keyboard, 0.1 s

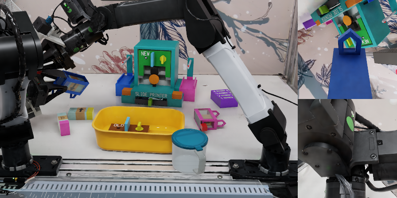R -293 250 850, -83 46 -31, -52 -45 72, 14. L -253 331 928, 76 15 63, -52 -45 73, 34. Camera 467, 0 37 93, 100 0 0

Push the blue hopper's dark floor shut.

R> d2 f1 w2 x14 L> x14
